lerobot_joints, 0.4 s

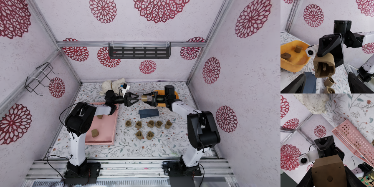R joints 9 104 64 8 -61 105, 410 -83 190, 27 93 -26, -69 0 -72, 46. L joints -21 125 69 65 65 -40, 407 -22 194, 4 -100 7, -86 0 52, 71. Camera -52 -41 799, 64 -1 -77, -1 -100 0
{"right_j1.pos": 9.5, "right_j2.pos": 103.6, "right_j3.pos": 64.3, "right_j4.pos": 8.2, "right_j5.pos": -60.7, "right_j6.pos": 105.2, "right_grip.pos": 52, "left_j1.pos": -21.4, "left_j2.pos": 125.2, "left_j3.pos": 69.3, "left_j4.pos": 64.8, "left_j5.pos": 65.2, "left_j6.pos": -40.2, "left_grip.pos": 81}

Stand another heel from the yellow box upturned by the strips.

{"right_j1.pos": 9.6, "right_j2.pos": 102.5, "right_j3.pos": 63.8, "right_j4.pos": 8.9, "right_j5.pos": -60.6, "right_j6.pos": 105.6, "right_grip.pos": 34, "left_j1.pos": -21.4, "left_j2.pos": 125.4, "left_j3.pos": 69.3, "left_j4.pos": 64.7, "left_j5.pos": 65.2, "left_j6.pos": -40.1, "left_grip.pos": 82}
